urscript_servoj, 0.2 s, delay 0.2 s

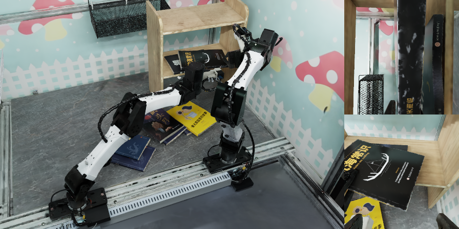R joints -53 60 72 -55 -49 -36, 253 -424 336, 89 9 -45, 9 -100 -1, 79. L joints -70 147 133 13 -41 88, 349 -307 265, 88 -47 -2, -3 -1 -100, 14. Camera -726 236 1018, 70 -28 -66, -36 -93 1
servoj([-0.9185, 1.0491, 1.2498, -0.9670, -0.8631, -0.6219]) # right
rq_move(37) # right
servoj([-1.2133, 2.5655, 2.3195, 0.2319, -0.7117, 1.5375]) # left
rq_move(217) # left

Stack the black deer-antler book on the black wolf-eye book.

rq_move(34) # right
servoj([-1.2076, 2.5932, 2.3149, 0.2278, -0.7305, 1.5260]) # left
rq_move(255) # left
